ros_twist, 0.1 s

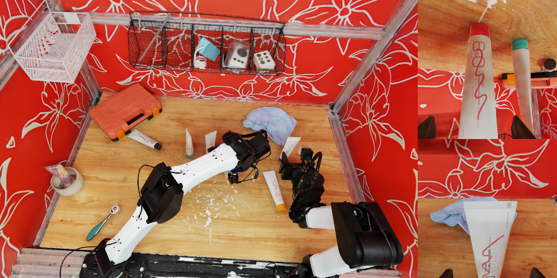R 387 -282 118, 99 1 -16, 1 -100 0, 66. L 395 -5 127, 66 38 -65, -49 87 1, 65. Camera -85 25 883, 56 1 -83, 5 -100 3

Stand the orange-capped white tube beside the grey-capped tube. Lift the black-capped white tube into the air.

right_twist: {linear: {x: -0.056, y: 0.007, z: -0.010}, angular: {x: -0.09, y: 0.51, z: 0.03}}
right_gripper: {position: 0.066}
left_twist: {linear: {x: -0.044, y: 0.062, z: 0.113}, angular: {x: -0.24, y: 0.26, z: 0.08}}
left_gripper: {position: 0.060}
